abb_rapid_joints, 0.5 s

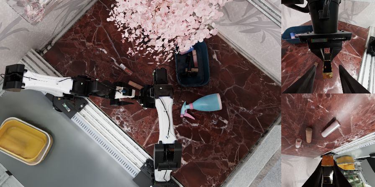R joints 44 111 91 -68 -29 96, 213 13 120, -32 37 -87, -79 -62 2, 21. L joints -53 54 28 -4 1 0, 189 46 157, 50 -69 -51, -81 -59 0, 56. Camera 83 -92 1336, 12 10 -99, 67 -74 1
T_ROB_R: MoveAbsJ [44.3,111.3,91.2,-68.1,-29.2,96.2], vmax, fine, tool0;
T_ROB_R: g_MoveTo 21.2;
T_ROB_L: MoveAbsJ [-52.8,54.3,28.3,-4.5,1.2,0.3], vmax, fine, tool0;
T_ROB_L: g_MoveTo 56.2;

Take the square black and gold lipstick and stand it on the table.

T_ROB_R: MoveAbsJ [44.2,110.1,90.8,-67.4,-29.6,98.5], vmax, fine, tool0;
T_ROB_R: g_MoveTo 0.0;
T_ROB_L: MoveAbsJ [-52.5,56.7,27.1,-1.5,1.4,0.3], vmax, fine, tool0;
T_ROB_L: g_MoveTo 56.5;
